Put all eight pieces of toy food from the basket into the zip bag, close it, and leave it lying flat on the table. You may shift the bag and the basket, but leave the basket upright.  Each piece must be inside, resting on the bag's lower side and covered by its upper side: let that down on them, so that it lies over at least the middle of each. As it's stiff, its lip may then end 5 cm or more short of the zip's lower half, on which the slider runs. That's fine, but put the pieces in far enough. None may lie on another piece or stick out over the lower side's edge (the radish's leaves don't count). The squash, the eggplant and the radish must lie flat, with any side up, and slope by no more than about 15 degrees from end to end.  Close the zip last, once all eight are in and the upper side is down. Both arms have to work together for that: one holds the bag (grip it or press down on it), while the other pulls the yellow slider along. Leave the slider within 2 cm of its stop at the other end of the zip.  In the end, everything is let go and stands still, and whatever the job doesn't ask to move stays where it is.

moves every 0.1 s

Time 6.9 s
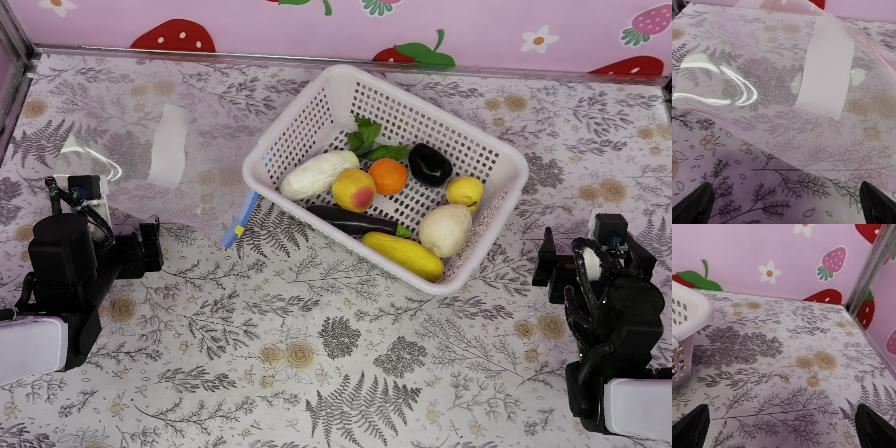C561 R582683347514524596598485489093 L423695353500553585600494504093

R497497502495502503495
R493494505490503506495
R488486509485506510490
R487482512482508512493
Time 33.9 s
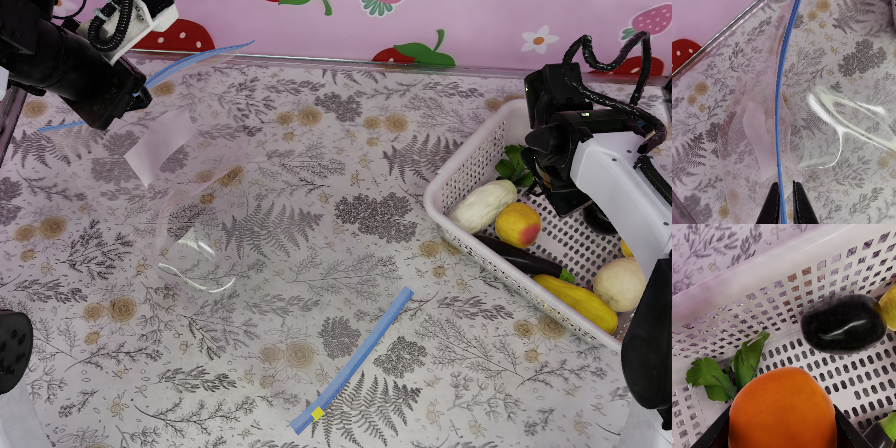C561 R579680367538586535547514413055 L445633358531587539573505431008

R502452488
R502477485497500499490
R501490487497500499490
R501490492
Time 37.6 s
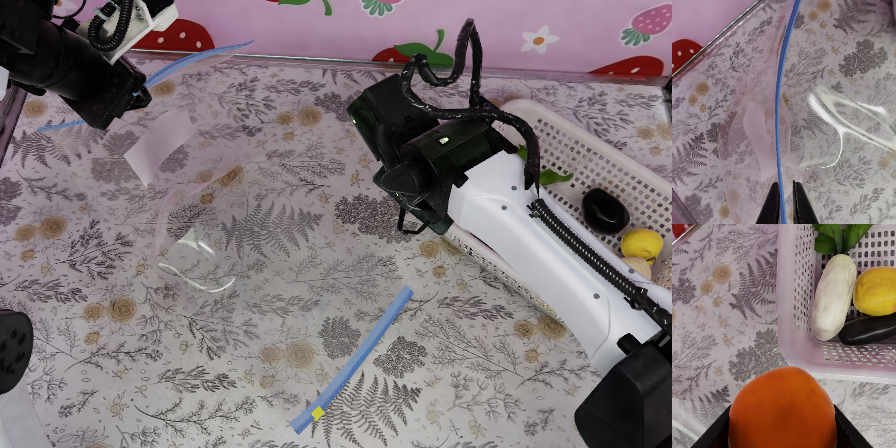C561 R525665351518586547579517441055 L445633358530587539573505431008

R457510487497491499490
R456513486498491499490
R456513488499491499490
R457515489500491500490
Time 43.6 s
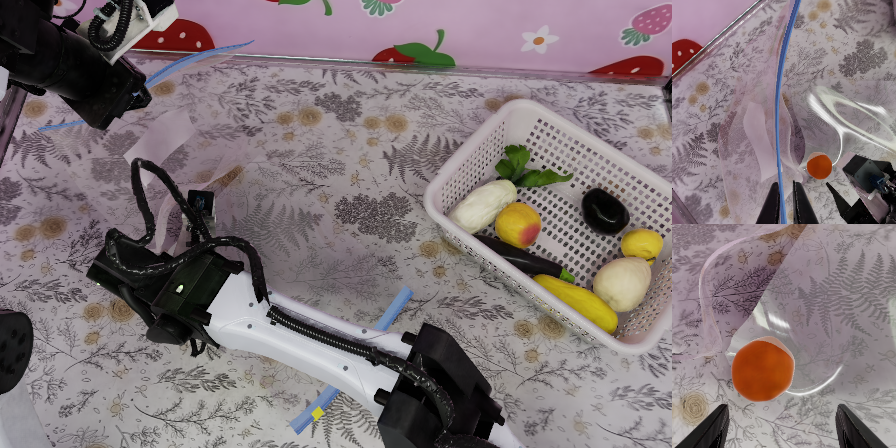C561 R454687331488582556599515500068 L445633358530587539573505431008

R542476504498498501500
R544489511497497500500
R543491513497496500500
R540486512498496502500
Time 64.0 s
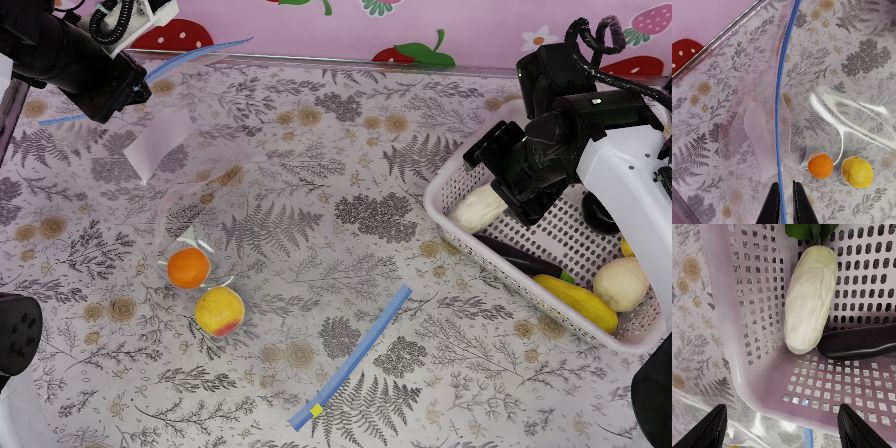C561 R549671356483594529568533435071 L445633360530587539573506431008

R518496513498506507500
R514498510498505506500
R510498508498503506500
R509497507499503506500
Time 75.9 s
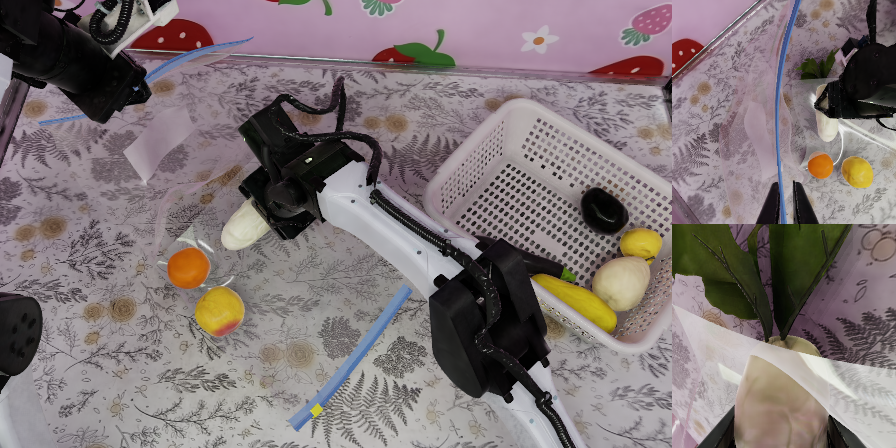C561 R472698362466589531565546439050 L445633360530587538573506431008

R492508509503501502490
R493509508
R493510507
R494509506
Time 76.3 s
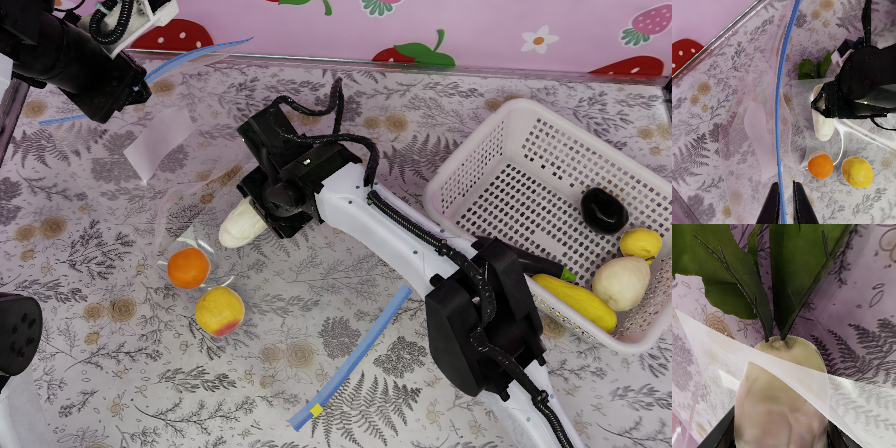C561 R471700363465588532564548440050 L445633360530587538573506431008

R495508505
R496506504
R495503505
R495502505
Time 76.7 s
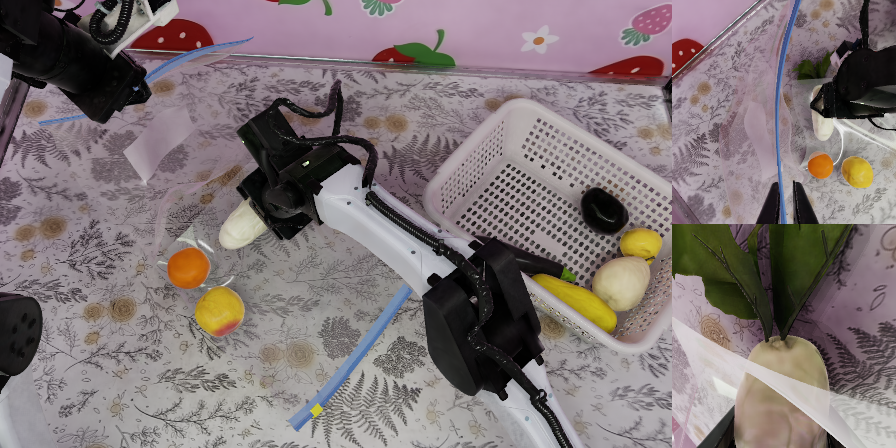C561 R471701363465588532564547440050 L445633360530587538573506431008

R496503504
R496502504
R498501503
R498499502
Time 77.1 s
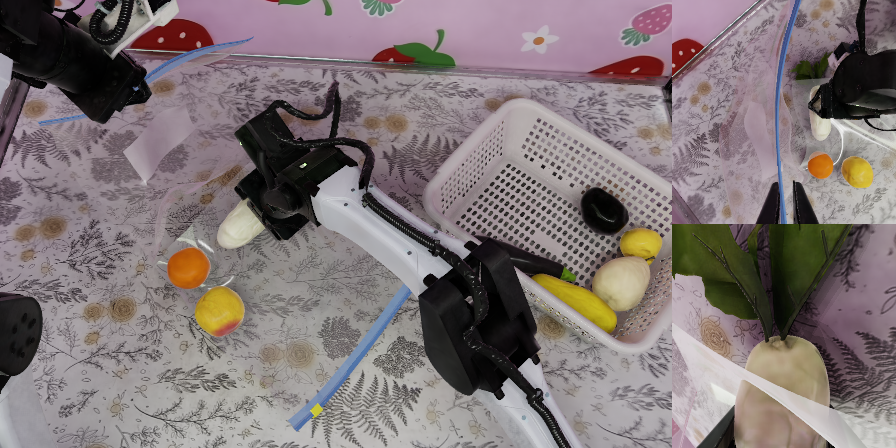C561 R470702364465588533564548440050 L445633360530587538573506431008

R499498501
hold
hold
hold
hold
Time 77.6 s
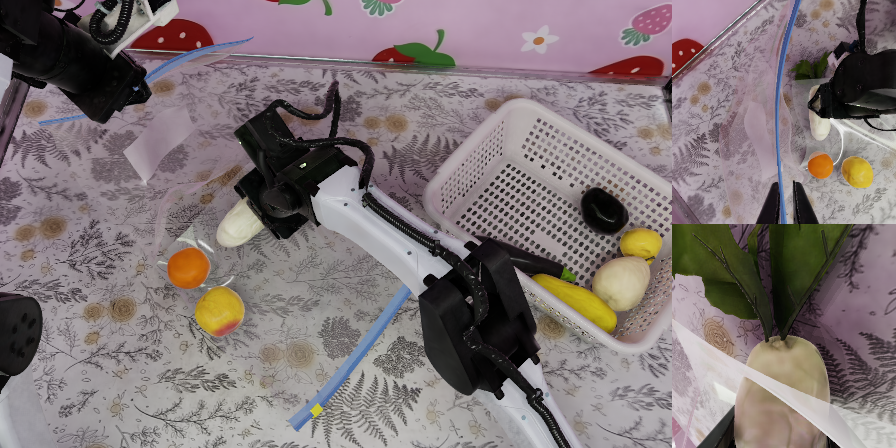C561 R470701364465587533563549440050 L445633360530587538573506431008

R500500500500500500514
R500500500500500500513
R500500500500500500512
hold
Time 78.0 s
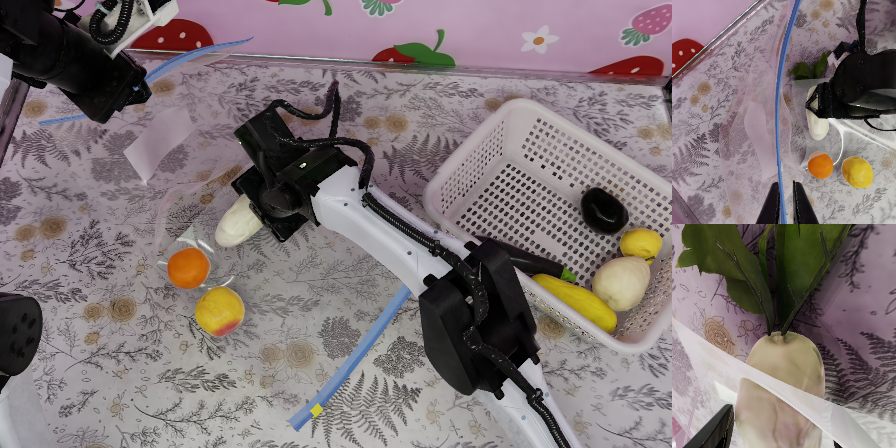C561 R470701364465587533563549440062 L445633360530587538573506431008

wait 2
R506486495
R512471490
R523454485501496499500
R533436482502493498500
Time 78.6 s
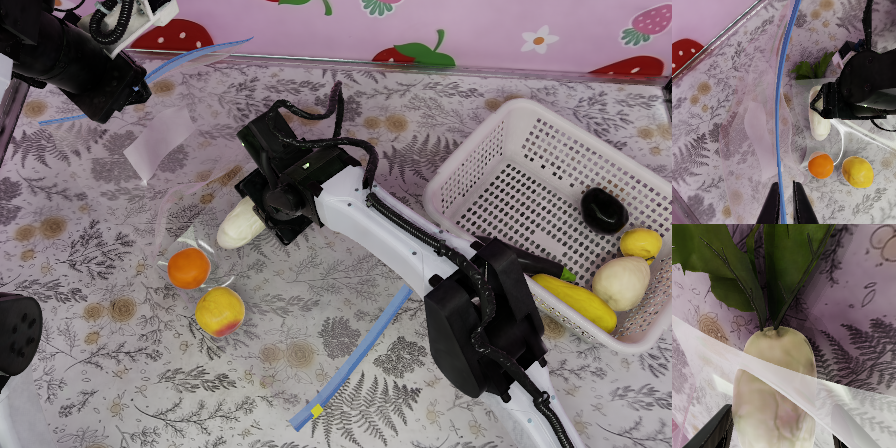C561 R472698361466588532565547440062 L445633360530587538573506431008

R540436486505486498500
R545447489507480497500
R552468491506476495500
R552481491506474493500
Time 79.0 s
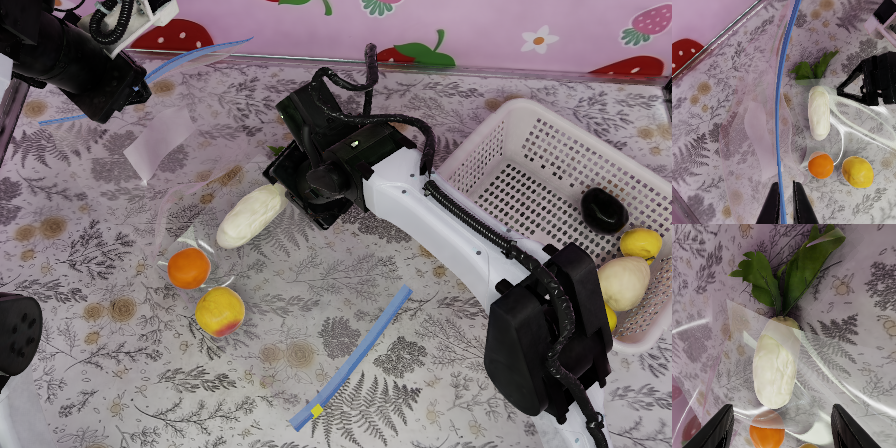C561 R485683359464587533574549453062 L445633360530587538573506431008

R548482489506471493496
R544477487507470494500
R543472486508469495500
R544472485508469496500
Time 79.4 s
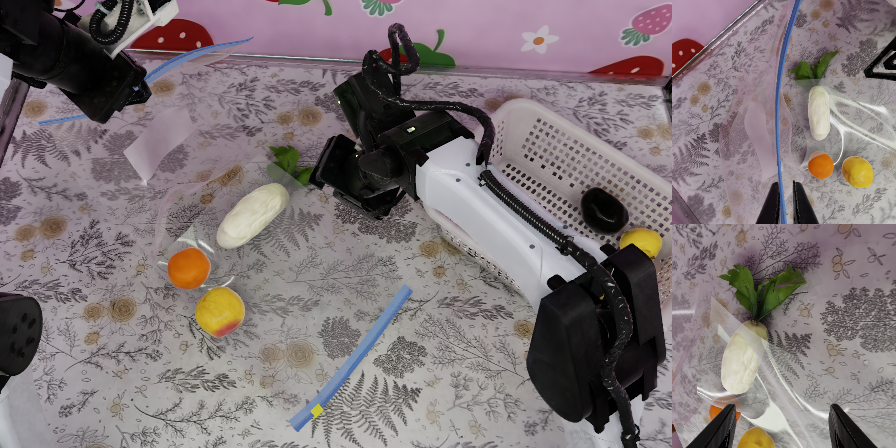C561 R498679359462588530586545476059 L445633360530587538573506431008

R545475484507469495500
R546477482506469495500
R546481481506468495500
R546484478505468495500
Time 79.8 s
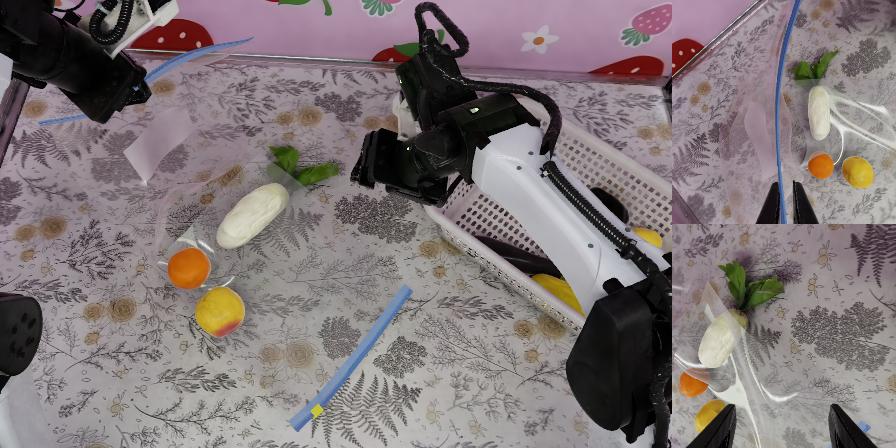C561 R512673358461588527591541501059 L445633360530587538573506431008

R547487478506468496495
R546490477506468497495
R545493476506468497500
R544495477506468498500
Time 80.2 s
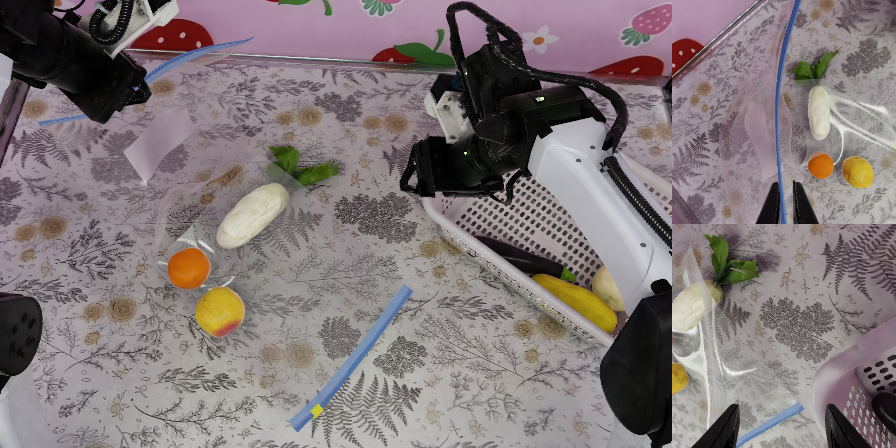C561 R528671357460589523590534527055 L445633360530587538573506431008

R543496477507467499500
R543497476506467500500
R542497475507468501500
R541496475507468501500
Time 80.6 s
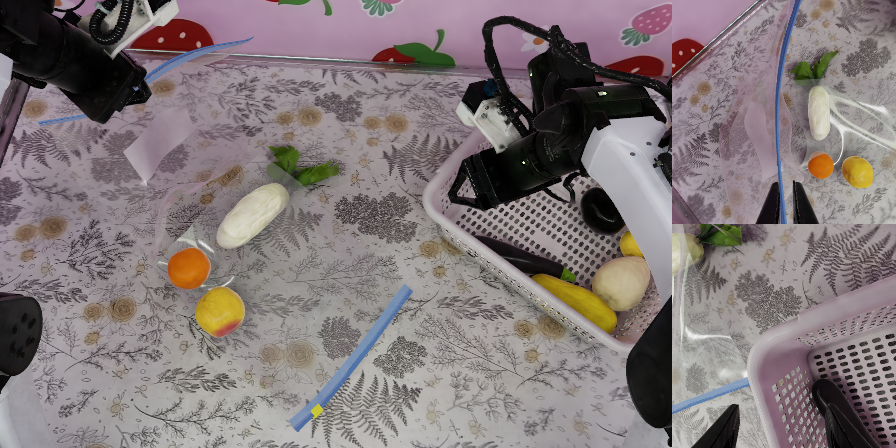C561 R543673355458589519582527551055 L445633360530587538573506431008

R539496474507468502500
R538495474507467503500
R537496474507468503500
R533496476506470504500
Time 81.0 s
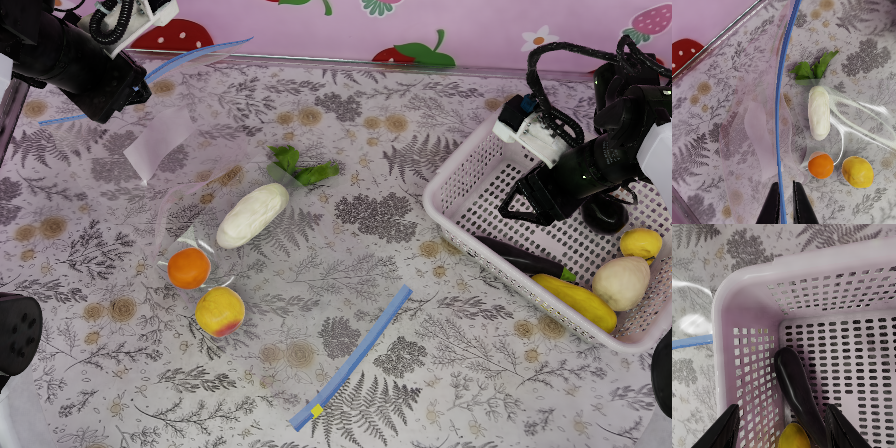C561 R558673352457589516566519573055 L445633360530587538573506431008

R522496479504475504500
R515496481502478505495
R511499482500481506495
R510501481499483506500
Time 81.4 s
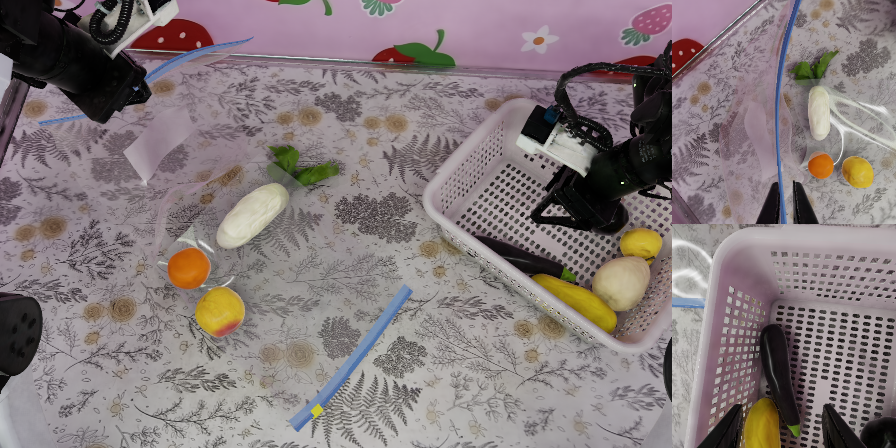C561 R566672351456589514551512585050 L445633360530587538573506431008

R510501482498486506500
R507499483498488506500
R502498484497491507500
R501499484497492507500
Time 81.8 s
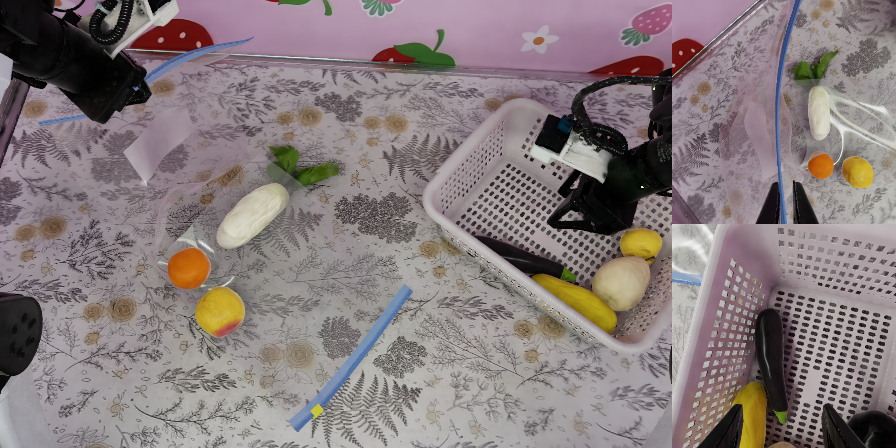C561 R570673350455589513543508590050 L445633360530587538573506431008

R501499484496493507500
R502499484496493507500
R503499485496494507500
R500499485495495507500
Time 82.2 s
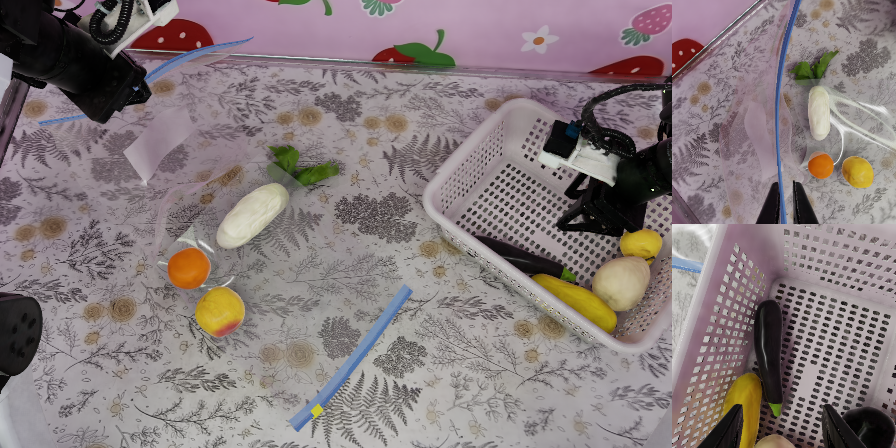C561 R573673349455589512538507592050 L445633360530587538573506431008

R497498485495497507500
R494498485494498507500
R493498485494499507500
R493497485494499507500
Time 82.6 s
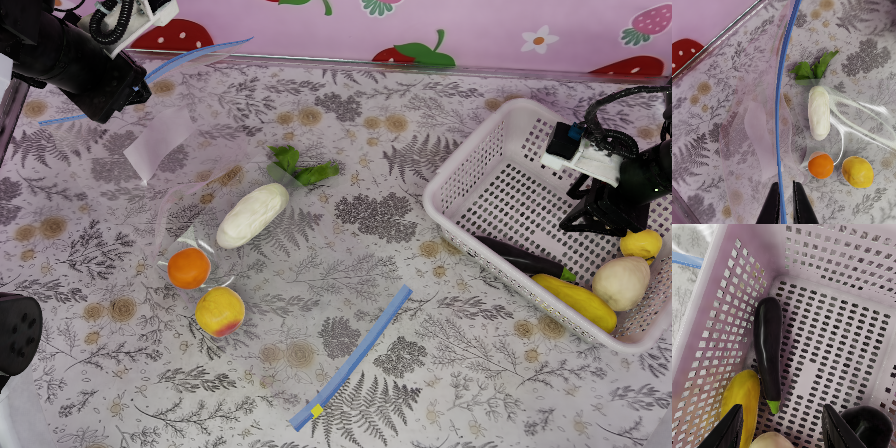C561 R573673349455589511536507593050 L445633360530587538573506431008

R493497485494499507500
R494498487494500507500
R496499490495500505500
R497500493497500503500
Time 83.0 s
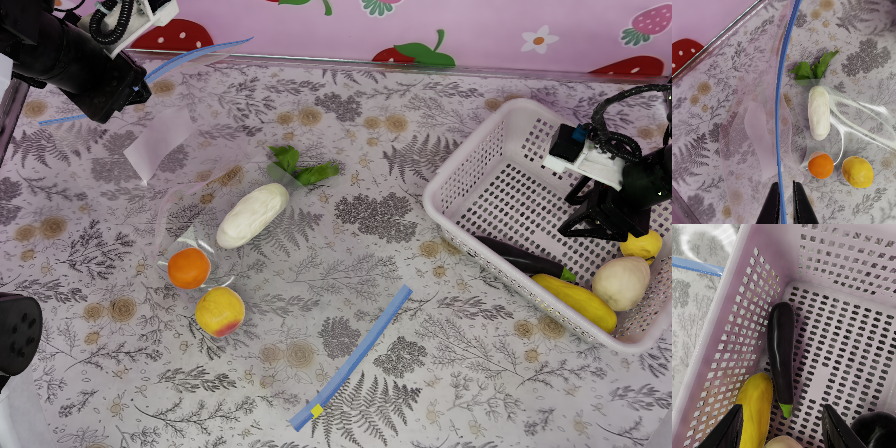C561 R572672346450586508535512593050 L445633360530587538573506431008

R498501496
R499502498
R500502499
R500502499
R500502499
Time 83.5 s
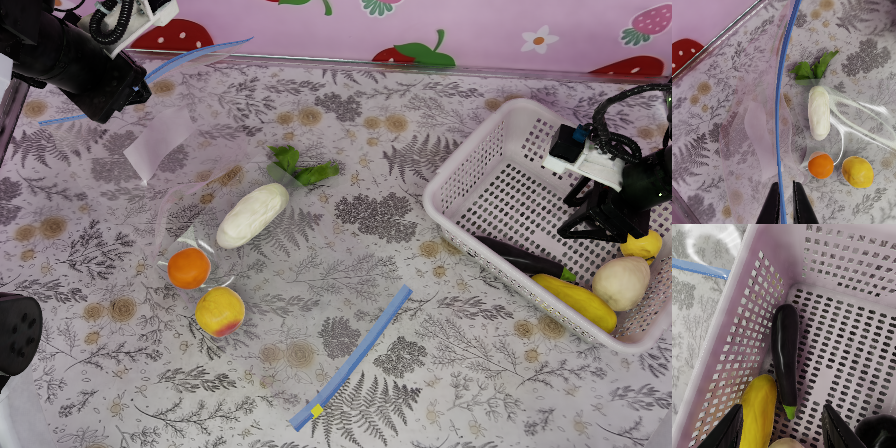C561 R572672346449586507535513593050 L445633360530587538573506431008

R500502499
hold
hold
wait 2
R496513501
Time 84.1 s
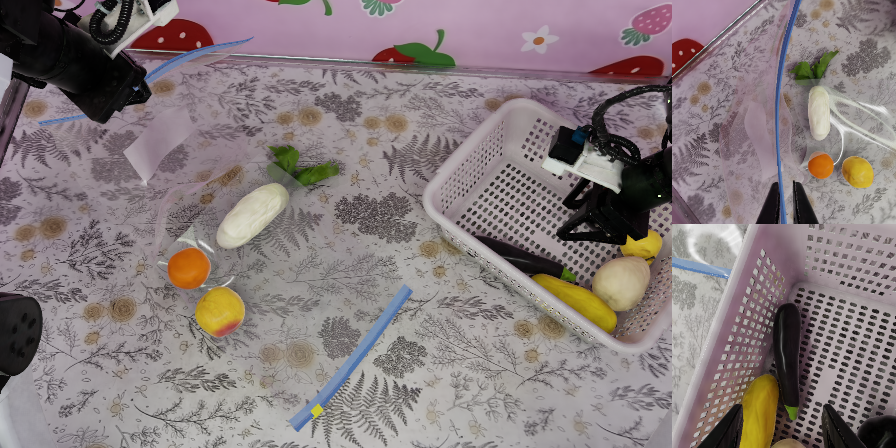C561 R572673345449586506535514593050 L445633360530587538573506431008

R491527501500499500500
R487537502
R484537507503498499500
R482537511505499499495
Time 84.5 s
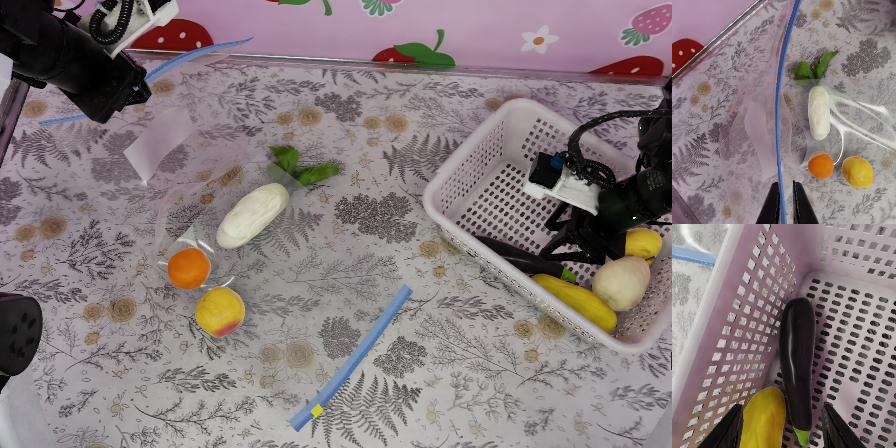C561 R568685343448586502533517593049 L445633360530587538573506431008

R484536512505499499495
R489528512504500499500
R491523512504501499500
R492520511504502500500
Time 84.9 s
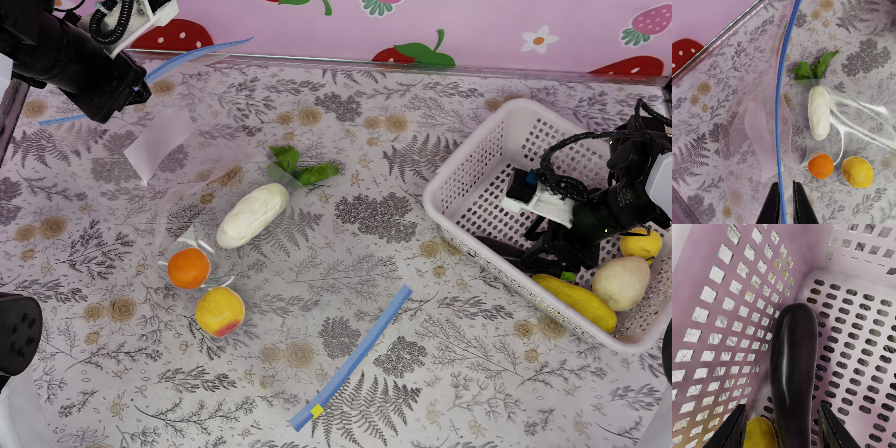C561 R565694344449586503531515594046 L445633360530587538573506431008

R492520508503502500500
R492518508
R492515508
R494510507
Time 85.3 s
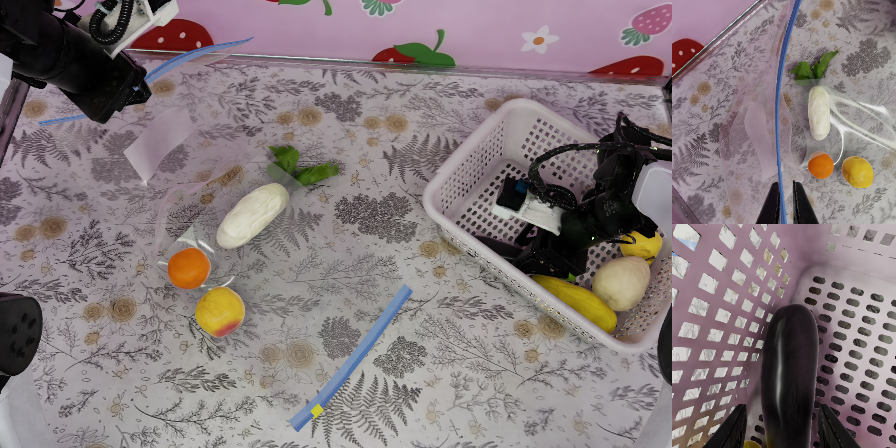C561 R563699345449586505532514594046 L445633360530587538573506431008

R494508506
R494508505
R493510504
R493511503
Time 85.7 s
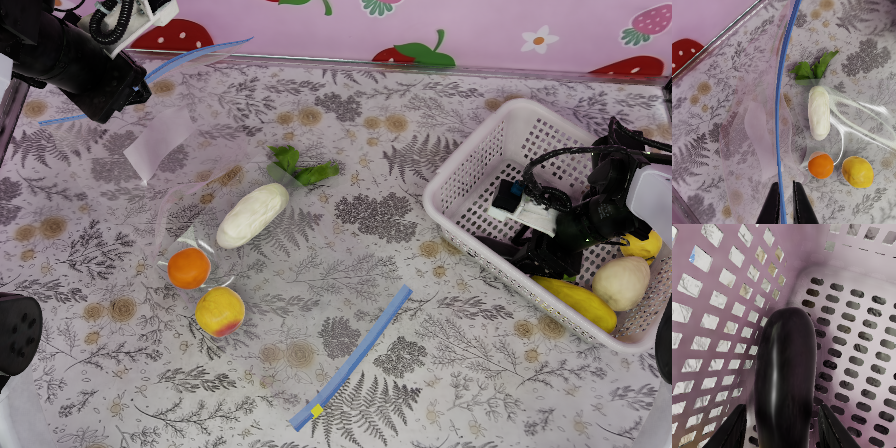C561 R562701346449586506532513594046 L445633360530587538573506431008

R494510503
R495507503
R496504503
R496502503
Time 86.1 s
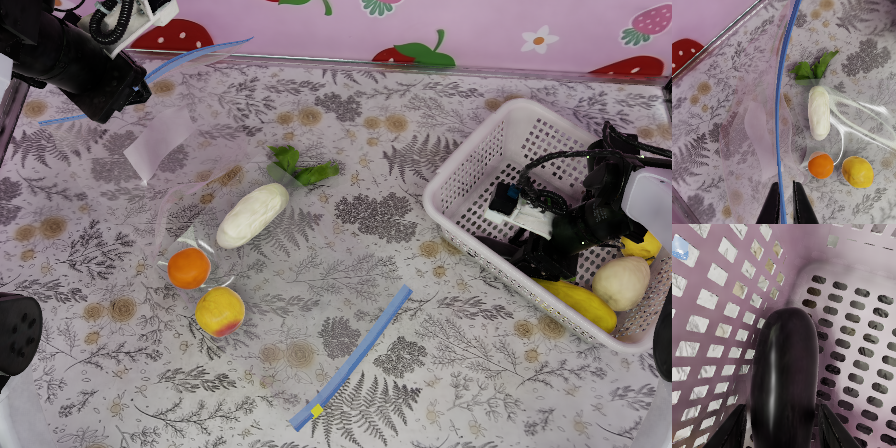C561 R562703346449586506532513594046 L445633360530587538573506431008

R496502503
R496502502
R496502502
R498501502
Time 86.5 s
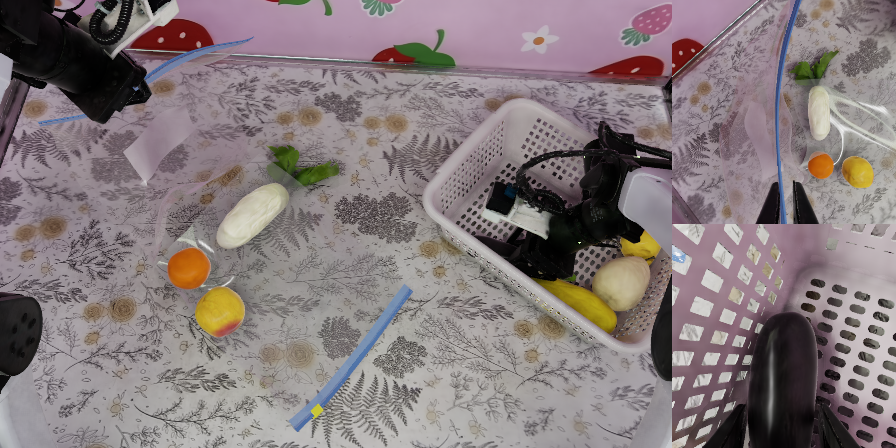C561 R561703346449586506533513594046 L445633360530587538573506431008

hold
hold
hold
hold
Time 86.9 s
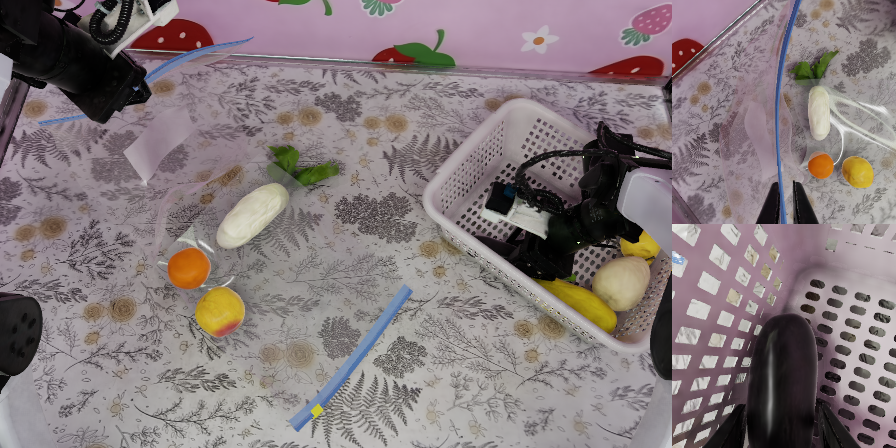C561 R561703346449586506533513594046 L445633360530587538573506431008

R500499501500500500460
R500499501500500500460
R500499501500500500465
R500499501500500500466
R500499501500500500466
hold
R500489501
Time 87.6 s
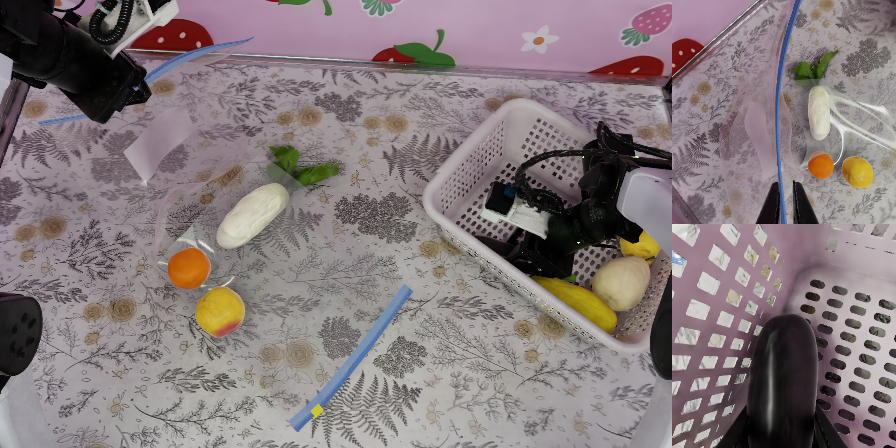C561 R561703346449586506533513593036 L445633360530587538573506431008

R500480501
R497460503
R494443503
R491428504
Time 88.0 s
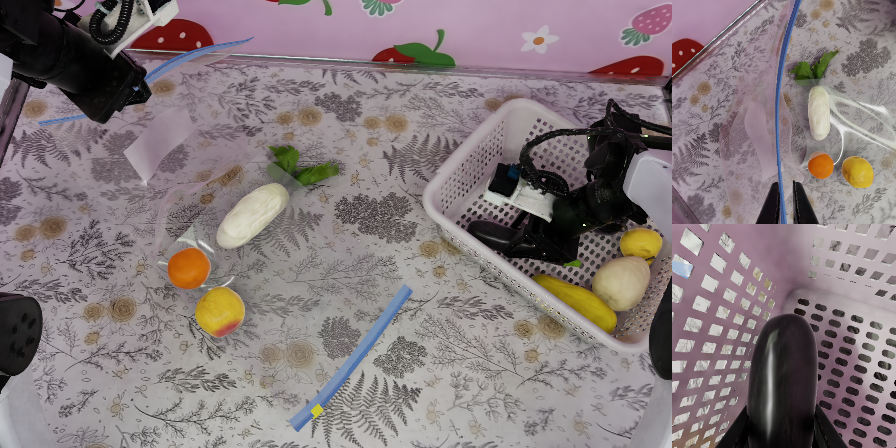C561 R560694350449586506533513594036 L445633360530587538573505431008

R489420502
R491434496
R494451490
R498474485496500500490
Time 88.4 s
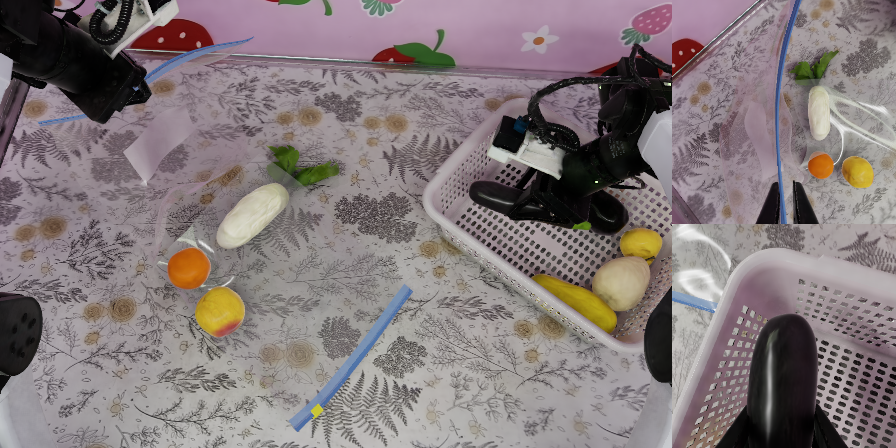C561 R557677353449586507532511594036 L445633360530587538573505431008

R499484487496500500490
R500488491
R500489494
R500491496
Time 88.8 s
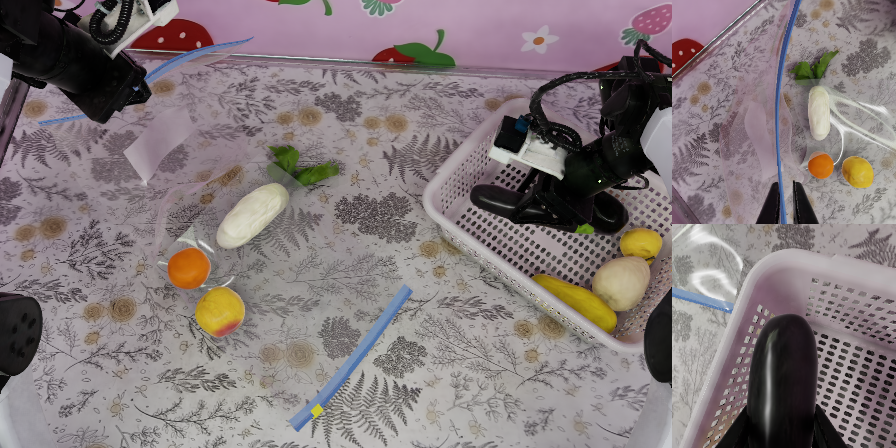C561 R557676351449586504532515593036 L445633360530587538573505431008

R500491497
R500491498
R500492499
R500492500
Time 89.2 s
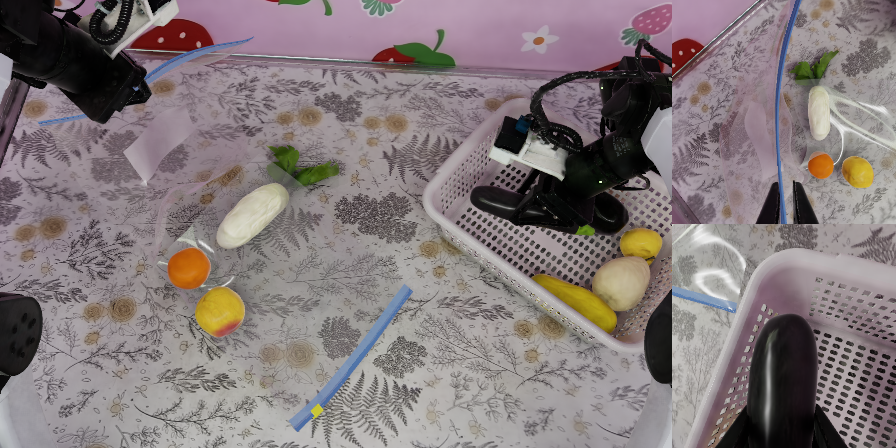C561 R557675350449586504532515593036 L445633360530587538573505431008

R500493500
R500496500
hold
hold
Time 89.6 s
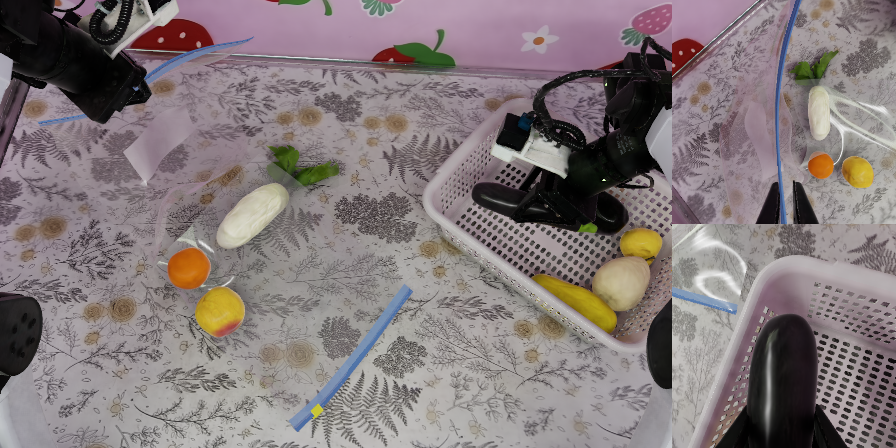C561 R557673350449586505532514594036 L445633360530587538573505431008

R500502500
R500502500
R500502500
hold
R500502500
hold
R501502500
hold
R493500500499506499490
R486498500499511498490
R477496500498519497490
R473493501497524495490
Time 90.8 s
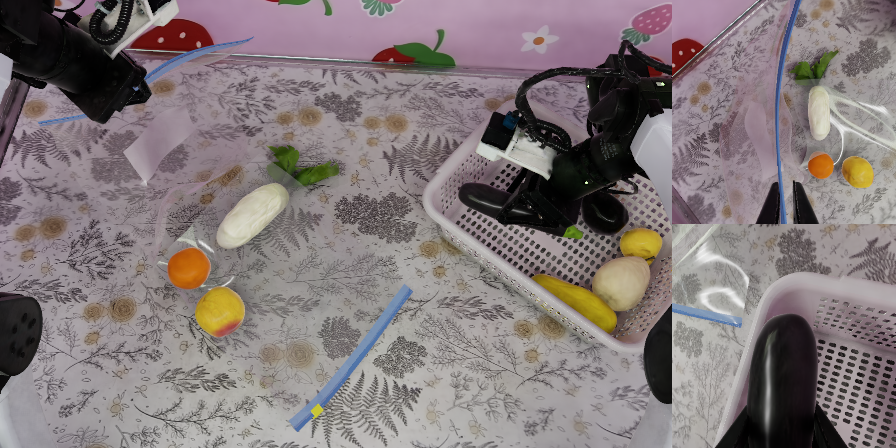C561 R551672349450586507541516590035 L445633360530587538573505431008

R473493505497528494490
R474494507497531493490
R476497508496533493490
R477498508497534494490
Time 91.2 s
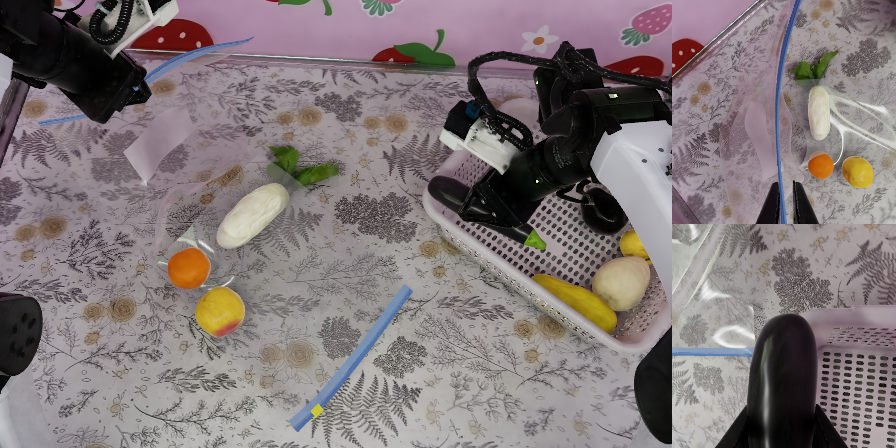C561 R539669348456589514562518577035 L445633360530587538573505431008

R478499510498535495490
R478500510499535495490
R477501512501536497490
R477502512502536498490
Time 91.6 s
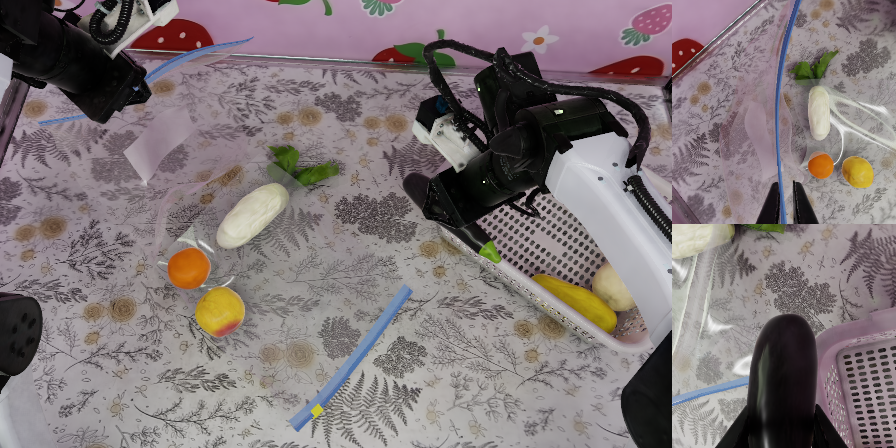C561 R529670347465592520581519555035 L445633360530587538573505431008

R477504513503536499490
R477503515505536500490
R476503516506536500490
R475503516507536500490
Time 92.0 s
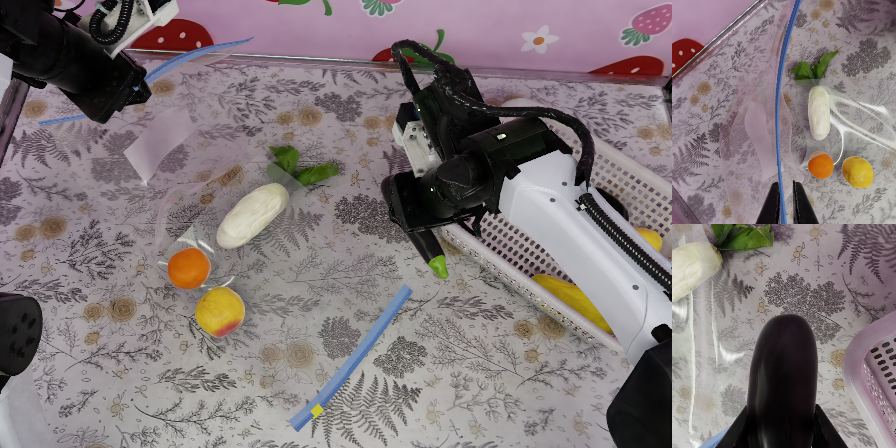C561 R519672346473592528594518530035 L445633360530587538573505431008

R475503516507536501490
R475506517507536501490
R474509519507536502490
R473509522508536503490
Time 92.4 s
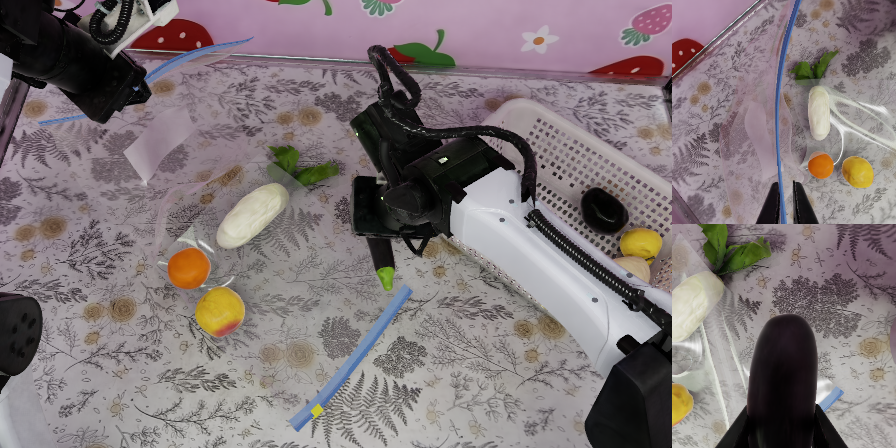C561 R509674345482592535598518502035 L445633360530587538573505431008

R471506522510536504490
R471503522512536506490
R471502521513535506490
R472503521514535507490
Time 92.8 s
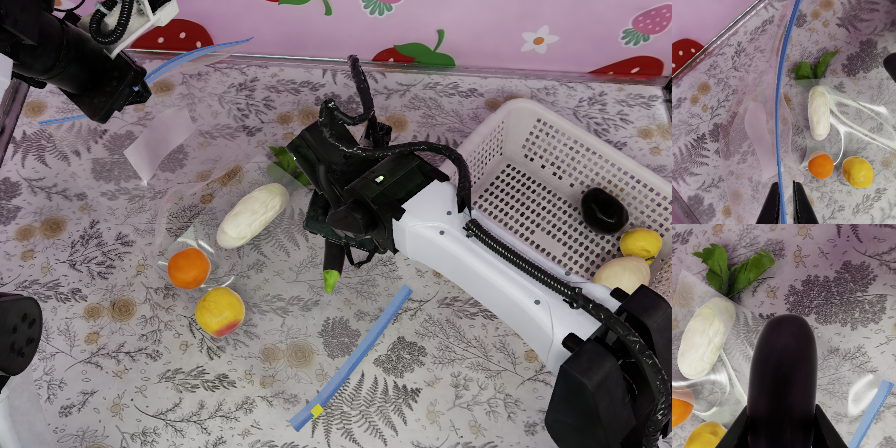C561 R498676345490590543594522475035 L445633360530587538573505431008

R472503521514535507490
R472504520514535507490
R471510520514535507490
R473517518514535506490
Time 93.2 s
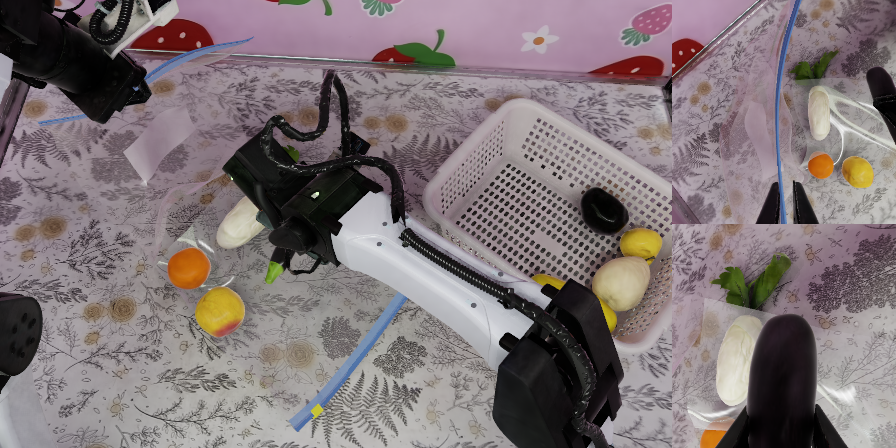C561 R486678347496585552582532452035 L445633360530587538573505431008

R480529517512530504490
R487536517510524502490
R498526517509517500490
R499523520509513500490
